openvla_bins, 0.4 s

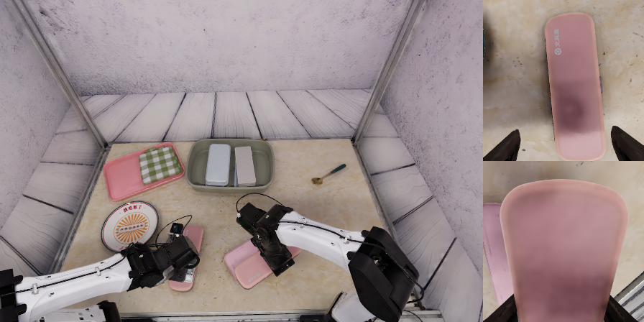R 93 292 813, 9 59 80, 55 64 -54, 74. L -198 306 810, 1 24 97, 99 16 -5, 88. Camera 890, -1 -65 -76

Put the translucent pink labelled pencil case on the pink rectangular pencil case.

128 128 128 128 128 128 94 136 130 125 119 128 115 255
